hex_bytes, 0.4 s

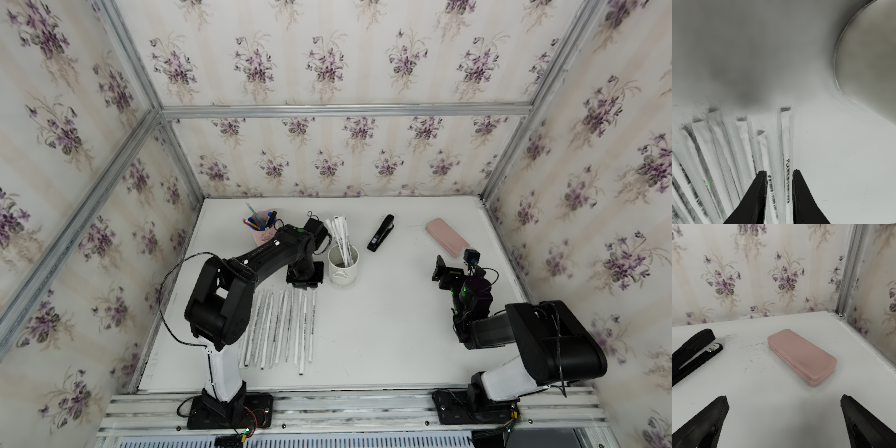R 356 759 497, 12 17 98, 99 4 -12, 84. L -79 810 440, 9 100 2, 100 -9 -3, 18. Camera 877, 0 76 65, 100 0 0

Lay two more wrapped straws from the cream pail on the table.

800800800800800800001A468726964A3A919B9BB7
